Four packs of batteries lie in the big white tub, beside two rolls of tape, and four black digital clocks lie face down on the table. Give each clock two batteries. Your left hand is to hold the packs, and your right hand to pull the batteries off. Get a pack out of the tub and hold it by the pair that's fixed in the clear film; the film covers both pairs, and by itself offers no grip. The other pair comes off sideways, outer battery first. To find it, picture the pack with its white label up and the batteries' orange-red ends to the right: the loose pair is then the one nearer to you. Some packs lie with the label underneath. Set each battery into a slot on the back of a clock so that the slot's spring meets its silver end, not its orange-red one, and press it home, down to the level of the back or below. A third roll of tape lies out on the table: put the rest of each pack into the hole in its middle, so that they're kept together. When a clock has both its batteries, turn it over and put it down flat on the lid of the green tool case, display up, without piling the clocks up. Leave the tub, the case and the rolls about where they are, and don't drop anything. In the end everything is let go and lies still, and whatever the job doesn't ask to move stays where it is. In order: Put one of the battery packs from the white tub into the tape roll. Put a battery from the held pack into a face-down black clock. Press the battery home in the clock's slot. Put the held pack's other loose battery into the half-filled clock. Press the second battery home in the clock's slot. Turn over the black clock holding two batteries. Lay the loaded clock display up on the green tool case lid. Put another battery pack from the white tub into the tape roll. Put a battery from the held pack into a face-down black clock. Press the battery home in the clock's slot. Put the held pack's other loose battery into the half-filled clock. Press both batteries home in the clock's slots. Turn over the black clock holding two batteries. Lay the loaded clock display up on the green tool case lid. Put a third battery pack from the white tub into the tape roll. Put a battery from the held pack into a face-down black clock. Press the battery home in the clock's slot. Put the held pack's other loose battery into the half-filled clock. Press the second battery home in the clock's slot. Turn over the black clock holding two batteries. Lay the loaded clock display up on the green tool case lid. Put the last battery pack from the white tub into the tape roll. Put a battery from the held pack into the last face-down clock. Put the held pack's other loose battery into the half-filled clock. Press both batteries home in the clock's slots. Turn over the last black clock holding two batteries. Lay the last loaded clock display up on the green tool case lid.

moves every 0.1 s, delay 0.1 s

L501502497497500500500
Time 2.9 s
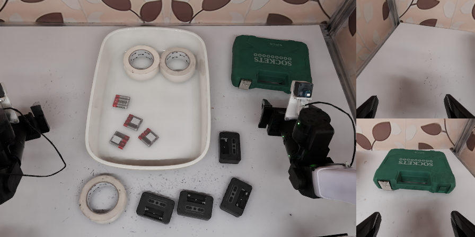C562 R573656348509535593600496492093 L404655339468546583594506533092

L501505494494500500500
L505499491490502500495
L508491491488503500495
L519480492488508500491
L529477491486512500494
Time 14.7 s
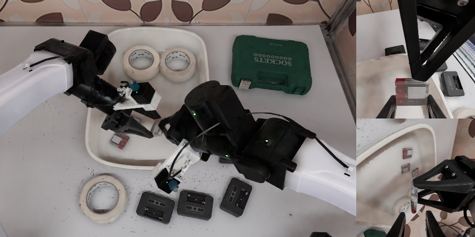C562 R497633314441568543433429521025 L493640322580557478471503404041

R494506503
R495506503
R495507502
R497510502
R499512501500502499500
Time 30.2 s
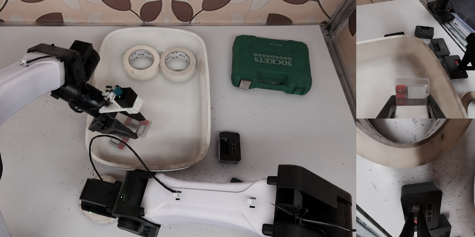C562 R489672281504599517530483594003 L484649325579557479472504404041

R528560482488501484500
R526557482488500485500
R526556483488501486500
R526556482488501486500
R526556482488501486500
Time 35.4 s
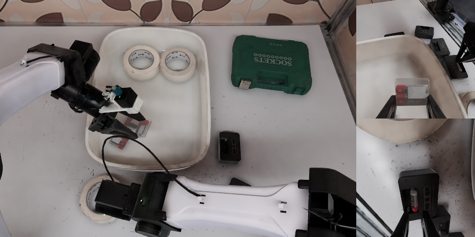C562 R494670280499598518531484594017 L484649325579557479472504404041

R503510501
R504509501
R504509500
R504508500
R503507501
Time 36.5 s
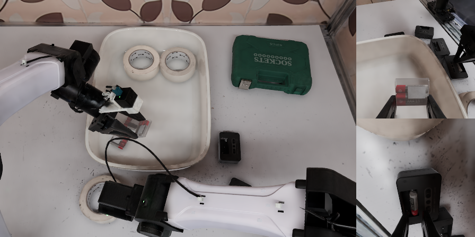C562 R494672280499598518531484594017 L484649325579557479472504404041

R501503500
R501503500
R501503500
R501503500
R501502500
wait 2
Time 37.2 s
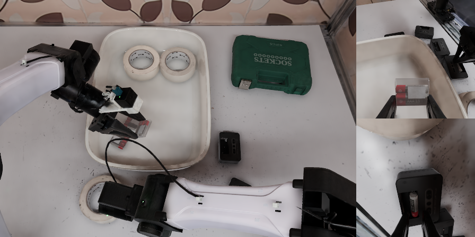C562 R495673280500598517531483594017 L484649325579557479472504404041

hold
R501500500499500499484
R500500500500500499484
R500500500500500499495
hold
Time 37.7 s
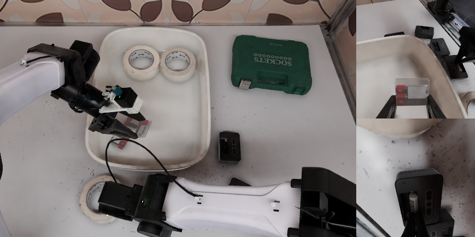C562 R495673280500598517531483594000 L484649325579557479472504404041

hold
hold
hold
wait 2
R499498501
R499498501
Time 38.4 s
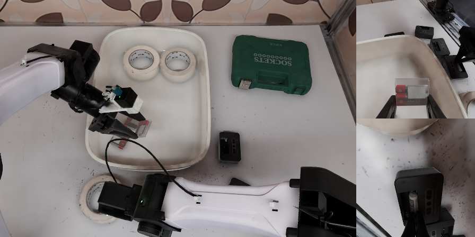C562 R495673280502599517531483594000 L484649325579557479472504404041

R498498501
R498499501
R498499501
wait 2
R501497500500500500514
R503494499499500499505
R500489498
R497484497500500500500
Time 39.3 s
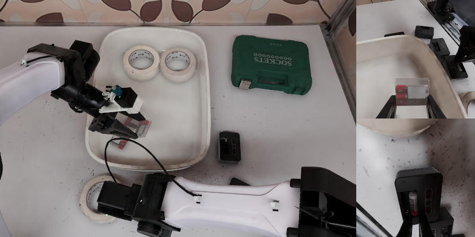C562 R495672280502599517531483594004 L484649325579557479472504404041

R488489498500500501506
R483496499500500501506
R484502498500500500505
R489506497
R497505496
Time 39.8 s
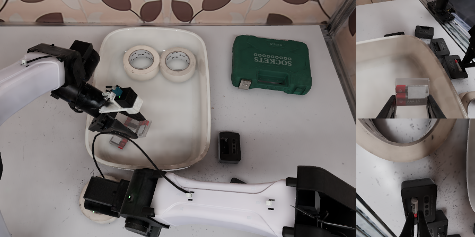C562 R489669281499598518531484594003 L484649325579557479472504404041

R500502497
R500503499
R500505502
R501507502
R502509502
R503511500499501499500
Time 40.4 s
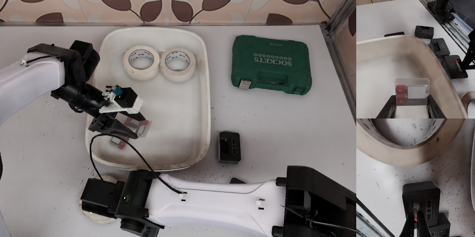C562 R488670280500598517531483594003 L484649325579557479472504404041

R505514499
R509518498498501496500
R511520496497500494500
R517525494495500491500
R523531490492501487500
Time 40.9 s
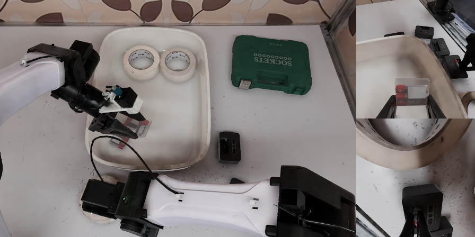C562 R488673280501599517531483594003 L484649325579557479472504404041

R539545482487501477500
R556558475482502467500
R556556475483502469500
R554549476484502473500
R553547477485502476500
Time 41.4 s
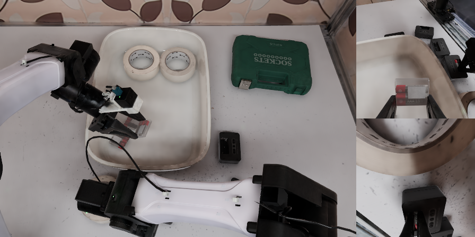C562 R488674280508598515530483594003 L484649325579557479472504404041

R552546477485502476500
R552546476485502476500
R552546476485502476500
R552546476485502477500
R552547477485502477500
R524516488495501494500
R496485500504500511500
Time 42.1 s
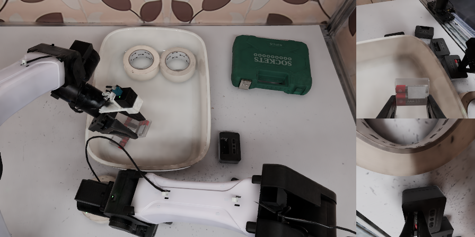C562 R488674280508598515529483594003 L484649325579557479472504404041

R500487499503500509500
R503488498501500504500
R502482501501502503500
R504475502500505503505
R502461511501519513507
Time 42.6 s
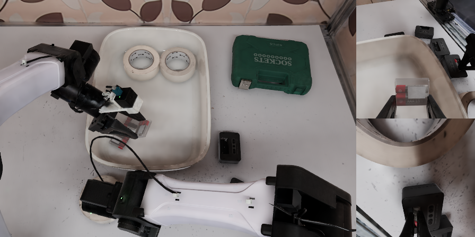C562 R489673280504599516530483594003 L484649325579557479472504404041

R498449519503533523506
R501443528502548533508
R506446530500557539506
R510454529496560542509
R508457528494560544506
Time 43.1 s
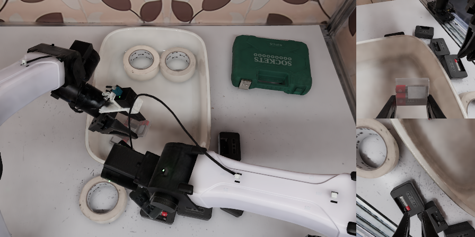C562 R492654291483596523572496569015 L484649325579557479472504404041

R505456529492558548508 L504498498499500500490
R503454531491557550505 L507495497
R504453535491553550500 L512488495498499500490
R503453538492549549500 L518482494
R496463540495537541500 L521475493
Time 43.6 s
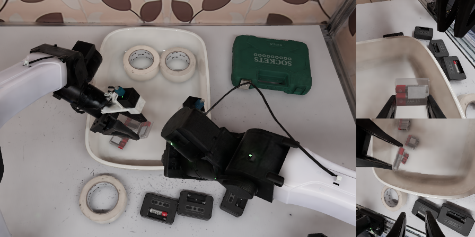C562 R500638304458582538589545503024 L486649324579557477472501404041

R490473541498527533500 L522469494
R482490528499514521500 L517469497504500498490
R478506516499505512500 L513474500505500497490
R481512505499500506500 L507482501504500498490
R486510501499499504500 L504487501503500498490
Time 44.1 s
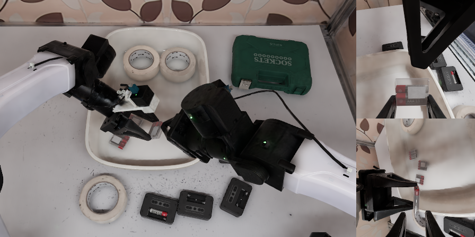C562 R499634317450572549571566476024 L492643322578557476471501404041

R490503498500498504500 L503488501503500498490
R492499498501498505500 L503488501503500498490
R493499498501498504500 L503488501503500498490
R493499498501499504500 L503488501503500498490
R494500498501499504500 L503489501503500498490
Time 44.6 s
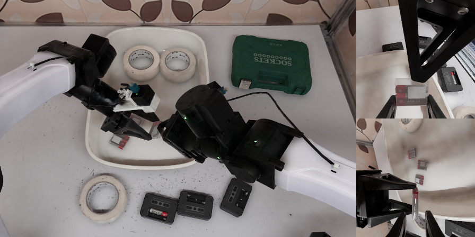C562 R498635317450572548571566476024 L492643322579557477471501404041

R494500498501499504500 L502492500
R495499498501499503500 L501496500
R496497499
R497496500
R499498500
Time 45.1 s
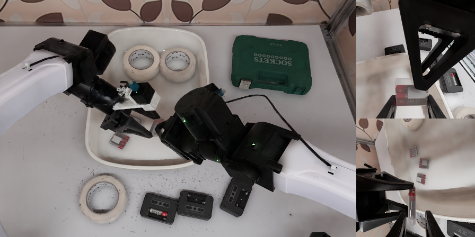C562 R496636316448570548570568476024 L493640322579557478471503404041

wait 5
R500500500
R498500501
R496501502
R494503503
R493504504
R493505505
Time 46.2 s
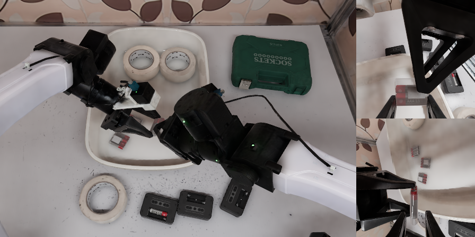C562 R495636316447570548569569477024 L493640322580557478471504404041

R494505505
R495503504
R496502504
R497502504
R498503504
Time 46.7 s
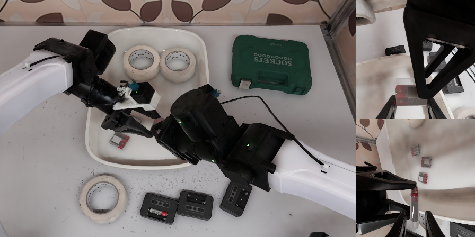C562 R494637316447570548569569477024 L493640322580557478471504404041

R498503503
R498503503
R499502503
R499500503
R499498503
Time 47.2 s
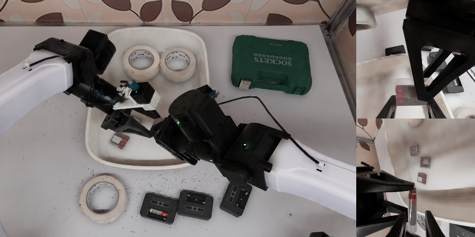C562 R494638317447570547569568477024 L493640322580557478471504404041

R499497502
R500497502
R500497502
R500497501
R499497501
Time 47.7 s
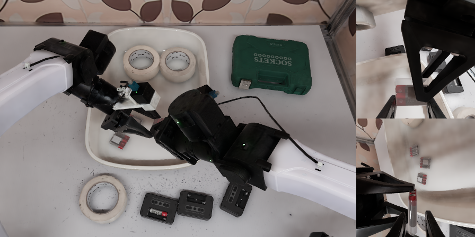C562 R494638317447570548570568477024 L493640322579557478471504404041

R499497501
R500498501
hold
hold
hold
R500501500500500500476
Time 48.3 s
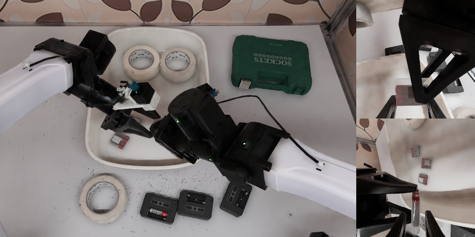C562 R493637317447570548569568477024 L493640322579557478471504404041

R500501500500500500476
R501501500500500500492
R500500500500500500493
R500500500500500500493
R500500500500500500493
R504499499 L498502503500499500490
R507499499499500499493 L496503505501498500490
R513495496498500499493 L492508507502497500490
R518490492498499498493 L489512510503495500490
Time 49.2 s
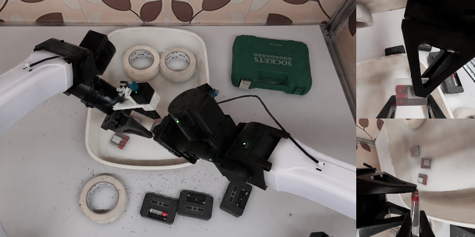C562 R494638317447570548570568477008 L493640322580556478471504404041

R527481488498499498493 L477522512503493503490
R535472486498500498493 L465532516505491508490
R540464487 L449529502511494523490
R544459488501503498493 L435526489517498538490
R530466491502501499493 L447501470526512540490
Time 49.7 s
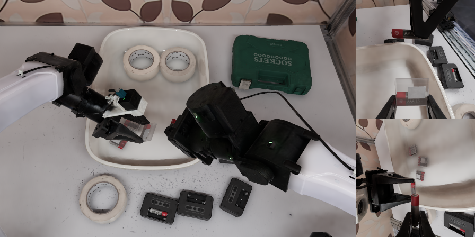C562 R500633314447572546570567475008 L487647322582555481477501403041

R520481492501500498493 L455487461532522541490
R513495494499499497493 L457492463532528541490
R509499495 L455502466531529543490
R507498496 L456510473532532543490
R505496497 L458512478535535541490
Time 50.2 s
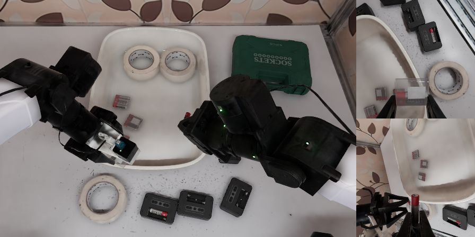C562 R506623313447570549568569475008 L475644307546589493451518415041

R505496497 L466519487538537538490
R503495497 L473525494541539535490
R502496497 L482534499536534527490
R500498499 L490537502530529520490
L493528507520517512490
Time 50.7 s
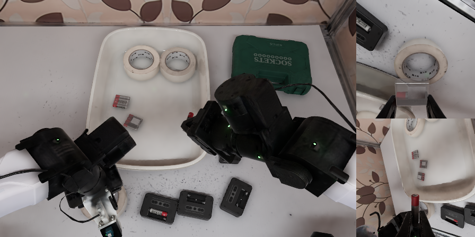C562 R508622313447570548569568476008 L465659290501599517408508462041

L495519508513509507490
L499505512510503502490
L500500511508501501490
L500497510507501501490
L500496509506501501490
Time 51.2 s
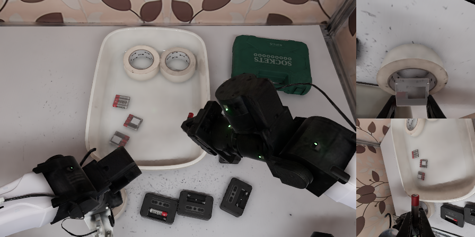C562 R508622313447570548569568477008 L464667289497597525404504473041

L499497507505501502490
L498497507505501502490
L498497506504500501490
L499497504
L499498502
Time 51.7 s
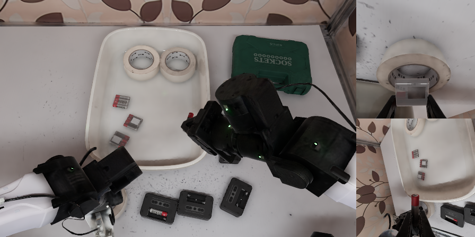C562 R508622313447570548569568477008 L463667290496596528404503474041

hold
hold
hold
hold
hold
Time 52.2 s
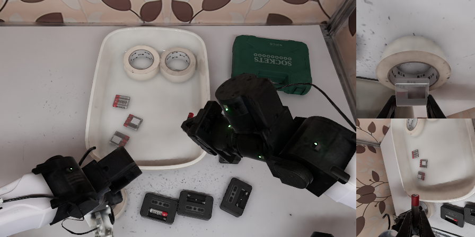C562 R508622313447570548569568477008 L463666291495595530404504474041

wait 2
L501501500
L502503501
L501506503501500499490
L500510504
L500514503
L501513503500499499490
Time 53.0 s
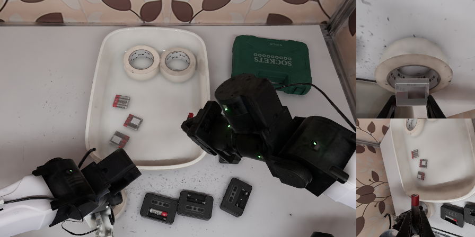C562 R508622313447570548569568476008 L463668291496595530403504474041

L502512503
L501511502
L500511501
L499511501
L498510500499499502490
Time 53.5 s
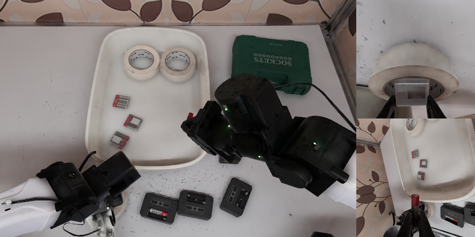C562 R508622313447570548569568477008 L463672291497595531404505474041

L498508500
L499506500
L499504500
L499504500
L499504500
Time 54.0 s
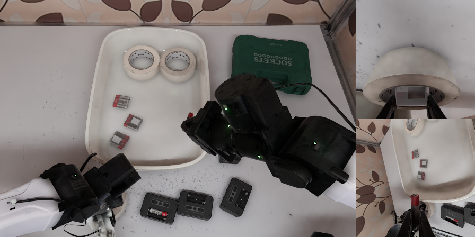C562 R508622313447570548569568477008 L463673291496595531404505474041

L499503500
L499502500
hold
hold
hold
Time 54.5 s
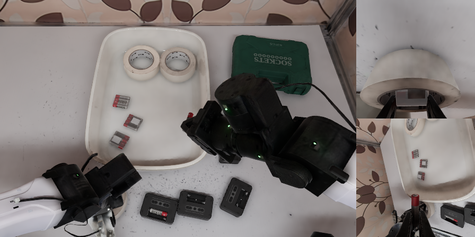C562 R508622313447570548569568477008 L462674290495595530404504474041

L500500500499500500514
L500500500499500500505
hold
hold
hold
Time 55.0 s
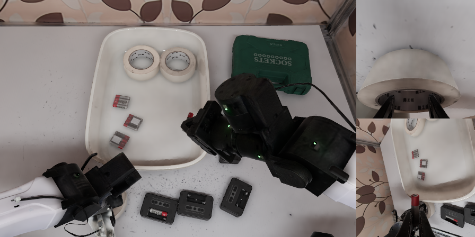C562 R508622313447570548569568477008 L462674291495595530404503473046

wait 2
R499505492501495496493 L500498499
R497511485502489492493 L498497498499500501500
R497525471503476480493 L496491497499500502500
R498538459503464470493 L495485496498500503500
R499548451503451460493 L492473495498500503500
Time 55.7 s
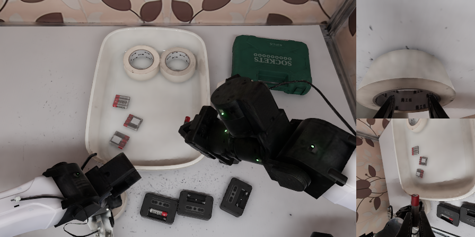C562 R506624309447572544576564487008 L461674290493596528404501473046

R500549448503443456493 L489462493497500503500
R499544449502437457493 L476451493498495503500
R501541449500434458493 L464446493498490503500
R502541452498432461493 L454453494499485502500
R503542453496431463493 L451461495499482501500
